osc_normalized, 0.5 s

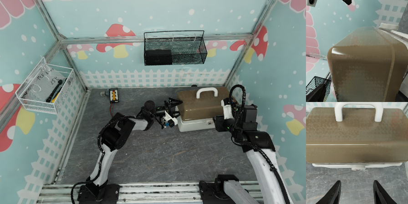R 275 -299 266, 75 6 -65, 7 -100 0, 45. L 392 -132 197, 11 -99 13, -12 -14 -98, 91. Camera -108 29 884, 62 0 -78, -1 -100 -1

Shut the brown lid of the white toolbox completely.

[0.000, 0.000, 0.000, 0.000, 0.000, 0.000, 0.00, -0.029, 0.119, -0.017, -0.005, -0.057, -0.005, -1.00]
